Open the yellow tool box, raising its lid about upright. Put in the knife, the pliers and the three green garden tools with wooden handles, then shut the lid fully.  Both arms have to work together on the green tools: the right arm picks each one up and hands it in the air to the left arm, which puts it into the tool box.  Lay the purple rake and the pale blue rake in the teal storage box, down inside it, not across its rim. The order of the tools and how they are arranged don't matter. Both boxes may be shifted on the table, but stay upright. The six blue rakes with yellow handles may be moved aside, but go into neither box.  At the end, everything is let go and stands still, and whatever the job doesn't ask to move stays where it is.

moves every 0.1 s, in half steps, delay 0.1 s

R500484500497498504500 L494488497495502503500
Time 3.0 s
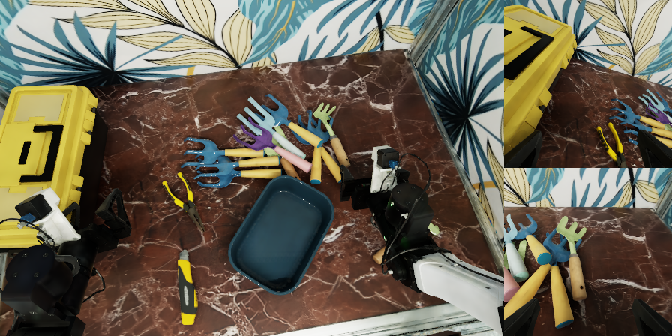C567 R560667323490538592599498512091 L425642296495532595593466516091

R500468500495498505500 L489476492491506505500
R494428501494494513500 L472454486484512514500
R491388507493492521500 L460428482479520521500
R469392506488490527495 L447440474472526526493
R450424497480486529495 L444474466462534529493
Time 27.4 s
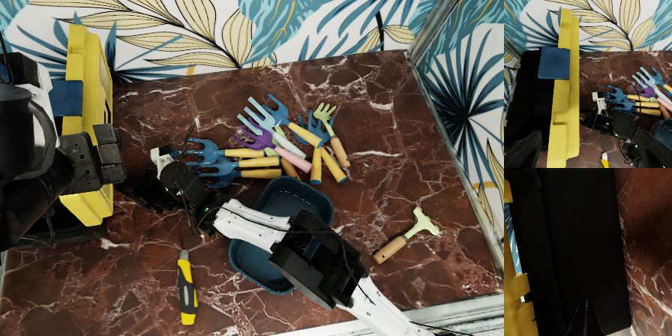C567 R424667312405521521519597488000 L441593297490569572599499514091

R556414488518490490500 L514554431478494497500
R557424480520484485500 L516576442478494497500
R564430473521480481500 L520590442477496495500
R565422471523476479500 L526582447481496493500
R567418471525476479500 L527574451485496490500
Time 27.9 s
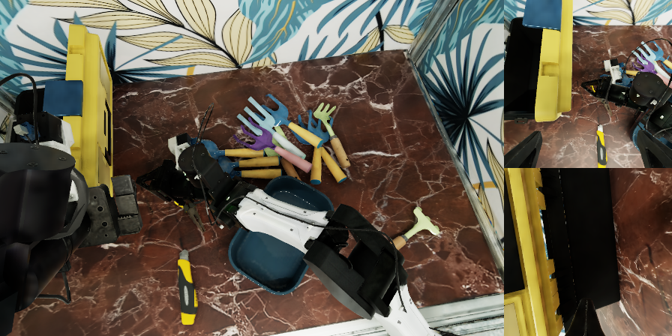C567 R436661312407531519530595494000 L445604285492577563599498515091

R569424471525474477500 L531574454488496488500
R572440476523474477500 L531574454488496488500
R577454483522474475500 L533574454488496488500
R581466487522474475500 L535576454488498488500
R582472489520474473500 L532580458488498486500
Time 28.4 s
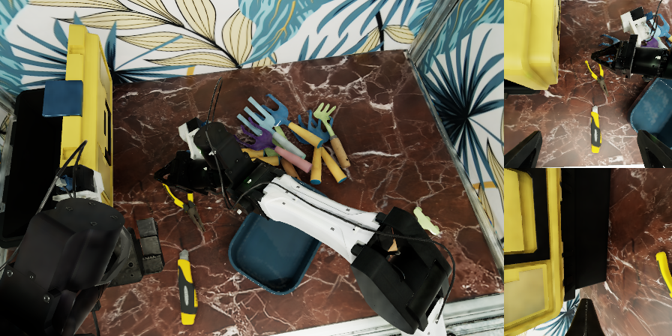C567 R449653312411543513544589509000 L450618274495582556599495516091

R582470491522472475500 L532582460486498486500
R578462493522472475500 L532582462486498486500
R575450497523472479500 L531586470486500486490
R573442498525472481500 L528590476486500486490
R575440497525470481500 L525592479486500486494
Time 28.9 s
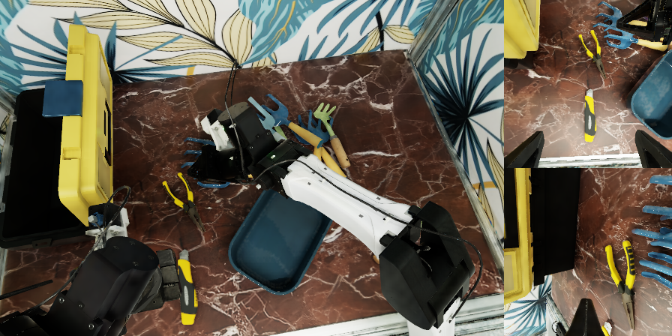C567 R465657315420560508560577521000 L454633266500587550598490518084

R575444497525470479500 L527592482488502486491
R575446497523470479500 L529594482488502484491
R577450495523472479500 L529594482488502484495
R581454495523472477500 L529592484488502484492
R587460498524474475500 L529592484490504484492
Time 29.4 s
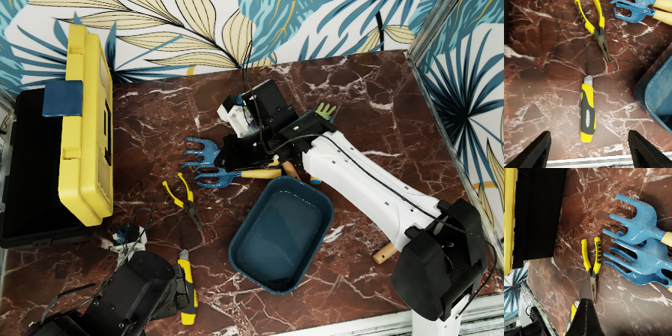C567 R479655319429570505567565537000 L457652262505590543597485520071

R581458499522474475500 L526584486490504484495
R585458502524474473500 L524566487492504487500
R588462504524472471500 L521550491493504489500
R581474499520476473500 L517538492495502491500
R585480500518476472500 L511532492493502495500
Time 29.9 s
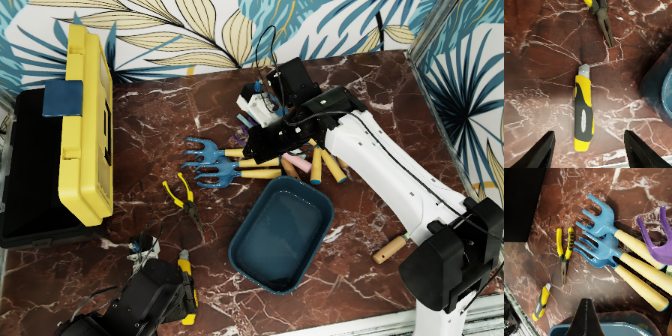C567 R495652323441580507571548552000 L460664260512591540596479520065

R589484502518474470500 L508524489492502497500
R578480503516476472500 L506520489492502499500
R580480505518476472500 L502522488492502501500
R584488506517476468500 L500522486492504503500
R579494501514478472500 L500522486492504503500
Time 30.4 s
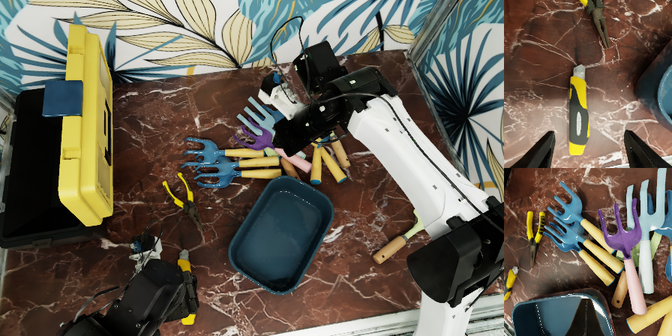C567 R511650328454588511571529564000 L461665261514590541595476520065

R578498505517476468514 L500520486492504503500
R576504507517474468509 L499514490493502503500
R561502500514476472506 L499508494
R541512494514480476525 L499504496
R526522488511482477527
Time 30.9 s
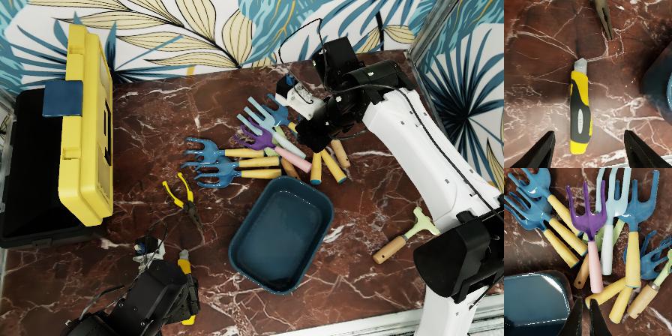C567 R525654332471594515566508574021 L461667259514592537596478519065

R518524488511484481515
R507502497516486486500
R500486500518486490500
R496478497515488496500
R496474497514490498513
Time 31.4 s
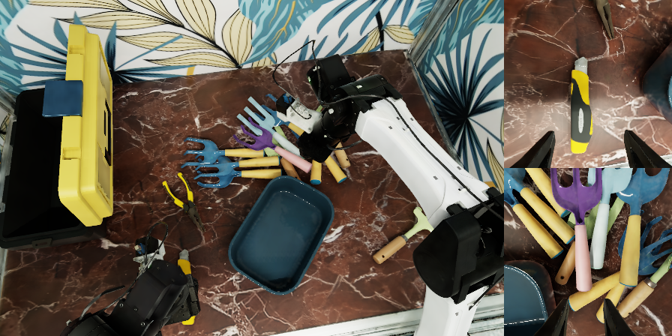C567 R529663331481597515562500578035 L461668259514592537596478519065

R495474495514492498513
R495478493512492498507
R493478493512492498500
R493474493512492498500
R493468493510494499500
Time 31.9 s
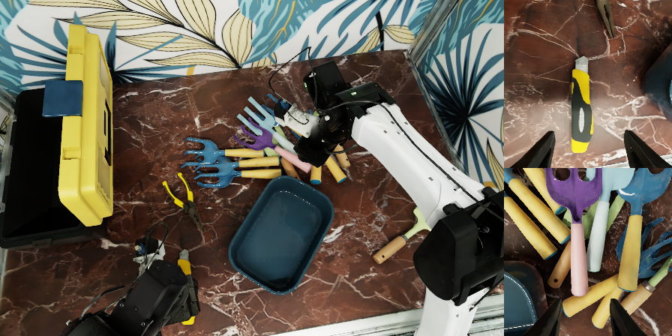C567 R529666331484597517560496580047 L461668259513592537596478519065

R493462493510494501500
R493460493508496503500
R493460491508496503500
R493460491507496505500
R493464491506496503500
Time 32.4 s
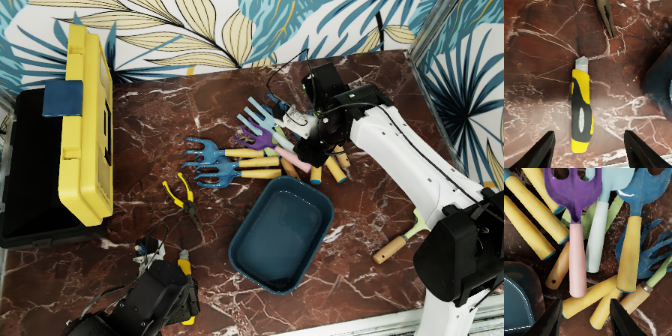C567 R529665331484597520559493581047 L461668259513592537596478519065

R495480491
R497498493
R501508494
R503508496
R501508496
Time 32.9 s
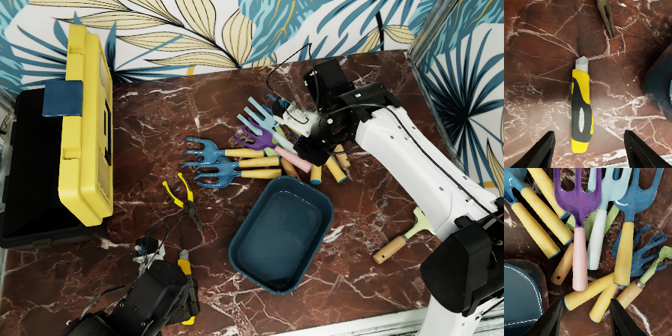C567 R528661330483596522558491581047 L461668259513592537596478519065

R500508498
R500508500
R500506500
R500506500
R500506500
R500506502
R500506502
R500506502
R500506502
R500504502
hold
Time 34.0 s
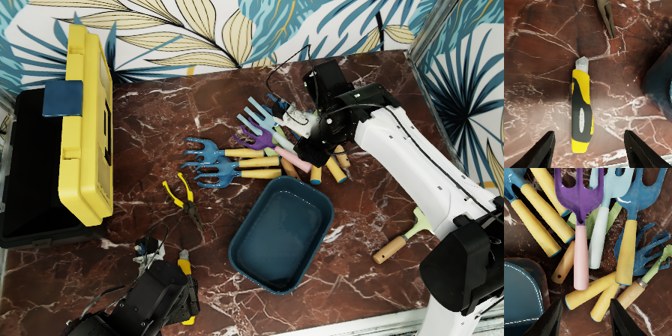C567 R528662330484596521557492581047 L461668259513592537596479519065

hold
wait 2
R498512500498500500500 L502508500498502502495
R498528500494502499500 L502516498493502503495
R498556498488502496493 L505534497486504510493
R501574496485502494493 L507544497482506512495
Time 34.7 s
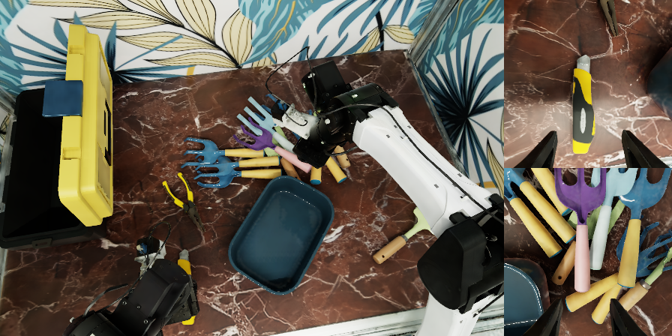C567 R528665330484597518557494582045 L461670258511594533596482520059

R500562498489502494500 L508536499486506510500
R500556498490504497500 L508530503489504508500
R500546500492504497500 L511524508491504507500
R500546500492502497500 L511524510489504507500
R500542498492502497500 L510520512491504507500
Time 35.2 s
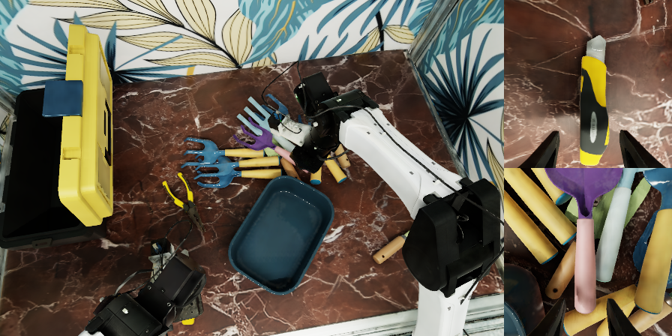C567 R528675329488599511557498582041 L460679256503598521598493520057

R500528500 L510516512493504505500
R500514502 L509512509493504503500
R499508504500502500500 L509510507495504503500
R500512502 L507510507496504501500
R500510500 L507510509496504501500
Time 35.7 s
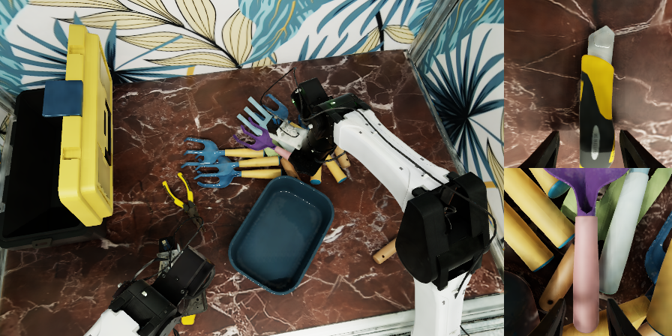C567 R528680329489599508557500582041 L461684256498599515598499520057

R500508500 L507510509495504503500
L507506509
L507500509
L507494509
L507494507
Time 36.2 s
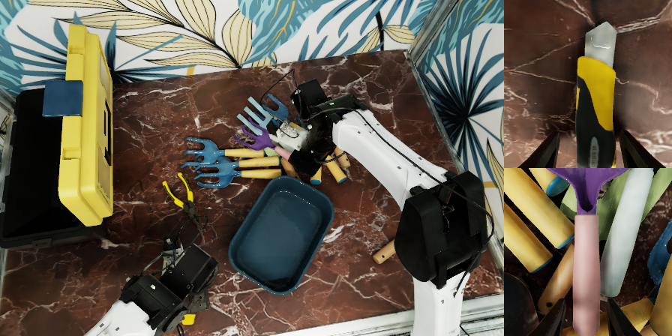C567 R528681329489599507557500582041 L461687257496599512598501520057

L505494507
L503496505
hold
R502504498
R503504496
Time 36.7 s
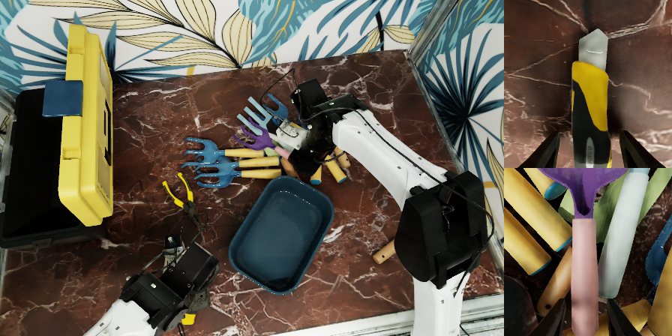C567 R528681329489599508558500581041 L462686258497599513598501519057

R502502498
hold
hold
hold
R500500500500500500460 L500500500498498500460
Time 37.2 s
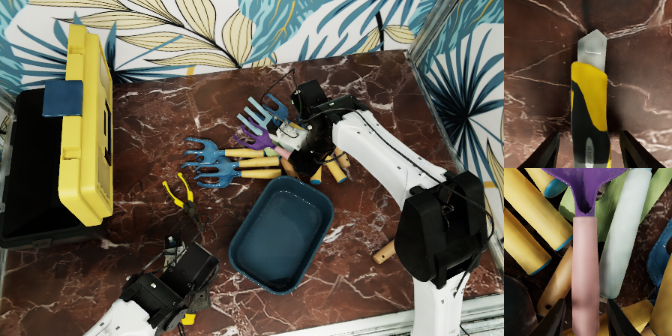C567 R528681329489599508558500581041 L462686258497599513598501518057

R500500500500500500460 L500500500498498500460
R500500498500500500476 L500500498498498500463
R500500500500500500476 L500500498498500500467
R500492500502500500476 L498492498502498498467
R500484500 L500484498505498495467
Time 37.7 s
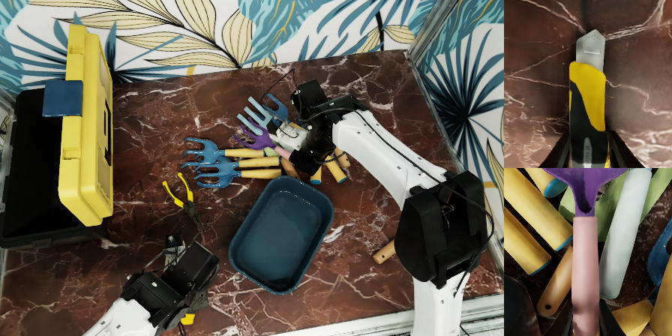C567 R528681329489599508558500581024 L462686258497599513598501518034

R500460500508502503490 L500458500514500490490
R500436500512504504490 L501434504522500485490
R500400500512516504490 L498404514526500486490
R500368500513526506490 L495392522523500491490
R495366491514532504490 L492394527518500499490
R491378480512534504490 L493396533518500503490
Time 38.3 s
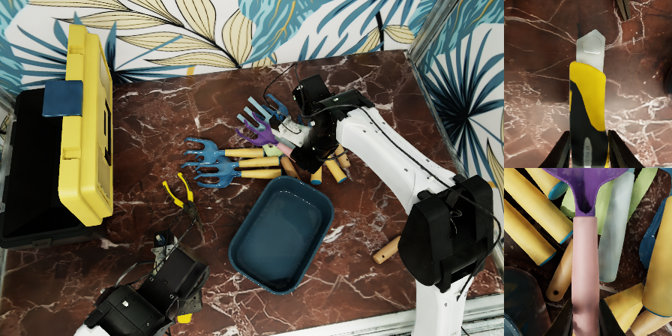C567 R528674329489599509564500577024 L463672260504597524598491518034

R489400464508534501490 L488404531518500505490
R492426471506526501490 L483432520513498506490
R491440460506528499490 L481430520513498506490
R489450448508532499490 L482422524513500506490
R485454431508534499490 L485404532518500505490
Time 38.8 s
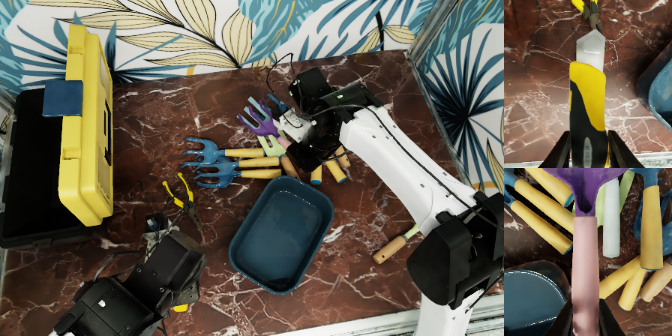C567 R526665323491599510577501564024 L463657265503595531598491517034

R487456450510528501490 L488424529516500504490
R484458457514530504490 L484430524513500506490
R486462458514534502490 L481432523511498510490
R484466441512536502490 L479416531515498508490
R482462459514528502490 L484434528513498506490
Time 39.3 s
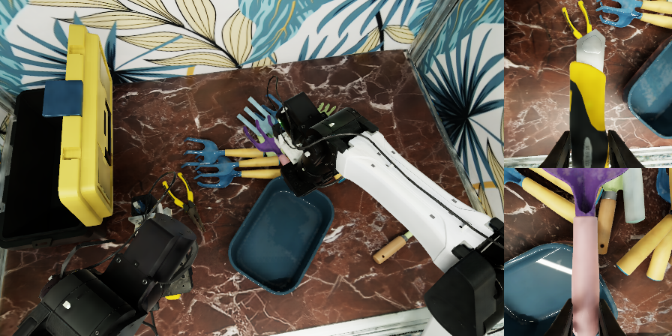C567 R523664307495600509587500549024 L462639271502592539598491516034

R484462459514530504490 L472438524513500508490
R486466458514534504490 L466438525513500510490
R484470441512538502490 L461422535517500508490
R486468458514530502490 L469436530515500506490
R486466460514532504490 L466438527515500506490
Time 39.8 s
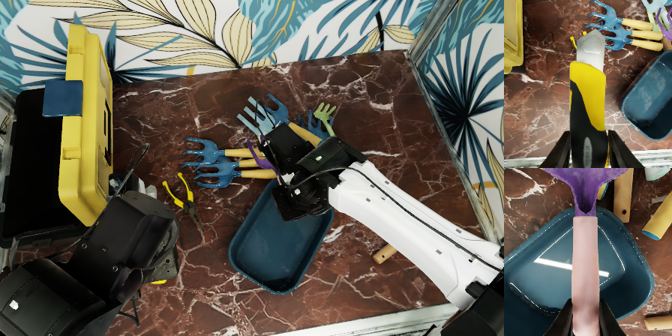C567 R519663296498600509594499535024 L459627275500589545598492516034

R490468456514534502490 L464438527515502508490
R488470442512538502490 L457424534517500508490
R488470456512530502490 L466436529517500506490
R492470454512532502490 L464436529515502508490
R497474451512536500490 L462436529515502508490
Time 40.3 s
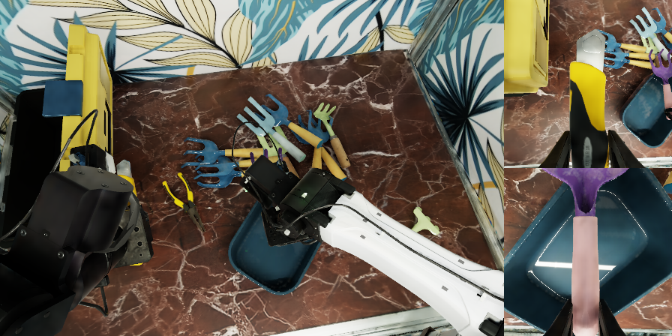C567 R514662284499600510598499519024 L452615280498586551599493516034

R495476437510538499490 L456422536517502508490
R497472453510530501490 L468436528515502506490
R498478455510532501490 L458446526513502506490
R499486453508536501490 L445456529511502508490
R498490445508534499490 L439456534509502505490
